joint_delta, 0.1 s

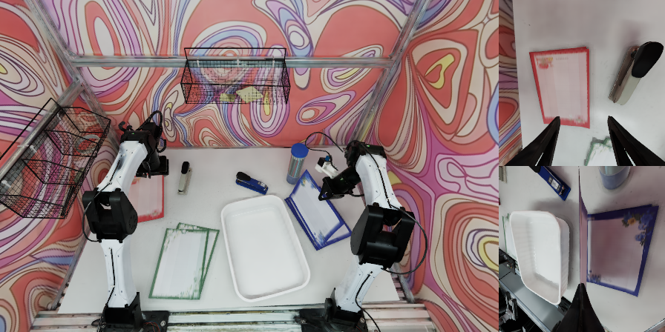R joints -12 109 101 -86 -25 -30, 349 -304 164, 3 43 -90, 30 -86 -40, 1. L joints -3 130 127 -76 -11 -11, 482 317 131, 20 18 -96, 18 -97 -14, 66. Camera -99 -41 883, 64 -1 -77, -1 -100 0

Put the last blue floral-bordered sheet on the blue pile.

R447564480575536442499 L500500500500500500501
